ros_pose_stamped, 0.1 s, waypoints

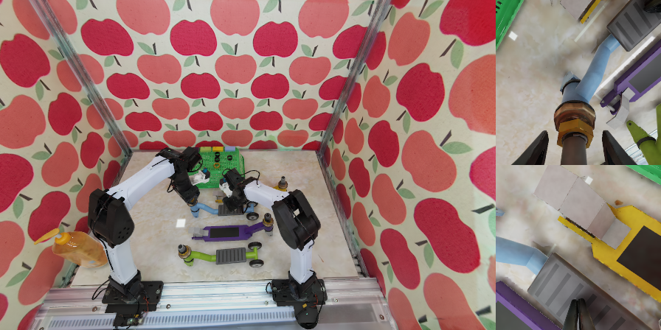R 322 -34 52, 16 35 -93, 59 -79 -19, 0. L 312 128 141, -3 -6 -100, -72 -69 6, 51. Camera -142 -90 879, 66 -3 -75, -2 -100 2
right_pose: {position: {x: 0.3222, y: -0.0339, z: 0.0516}, orientation: {x: -0.936, y: -0.293, z: -0.129, w: 0.144}}
right_gripper: {position: 0.0000}
left_pose: {position: {x: 0.3124, y: 0.1277, z: 0.1414}, orientation: {x: 0.920, y: -0.391, z: -0.001, w: 0.031}}
left_gripper: {position: 0.0512}

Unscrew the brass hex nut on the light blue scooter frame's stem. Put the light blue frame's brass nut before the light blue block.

right_pose: {position: {x: 0.3098, y: -0.0472, z: 0.0276}, orientation: {x: -0.945, y: -0.291, z: -0.094, w: 0.118}}
left_pose: {position: {x: 0.3157, y: 0.1253, z: 0.1433}, orientation: {x: 0.679, y: -0.734, z: 0.014, w: 0.023}}
left_gripper: {position: 0.0519}
